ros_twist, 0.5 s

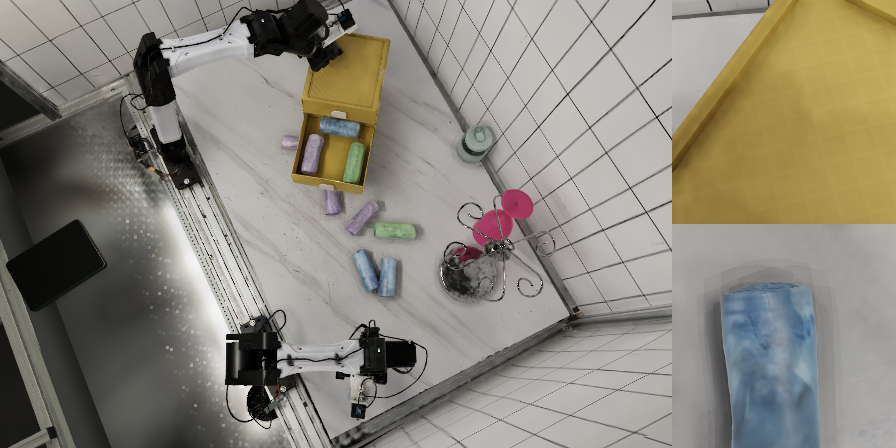R 186 -441 84, -17 -20 -96, -83 56 3, 70. L 486 265 236, 69 -5 -73, -8 -100 0, 0. Camera 163 -364 1391, 10 20 -97, 89 -45 0

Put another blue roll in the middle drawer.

right_twist: {linear: {x: -0.016, y: -0.019, z: -0.096}, angular: {x: 0.00, y: 0.00, z: 0.01}}
right_gripper: {position: 0.070}
left_twist: {linear: {x: 0.000, y: -0.001, z: 0.000}, angular: {x: 0.00, y: 0.00, z: 0.00}}
left_gripper: {position: 0.000}
